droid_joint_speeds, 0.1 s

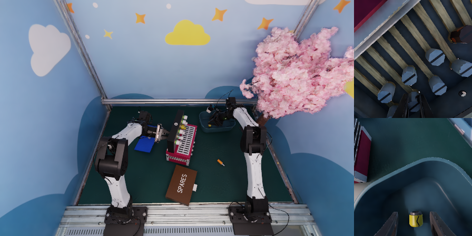R joints 2 147 131 -54 -40 -59, 558 -183 63, 24 65 -72, 92 -38 -3, 44. L joints -9 108 75 -37 81 -72, 343 79 198, -11 -98 -15, 77 -17 61, 16. Camera -131 65 903, 65 -1 -76, -1 -100 1

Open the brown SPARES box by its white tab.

[0.00, -0.05, 0.22, -0.26, 0.00, 0.01, 0.53, 0.00, 0.00, 0.00, 0.00, 0.00, 0.00, 0.91]
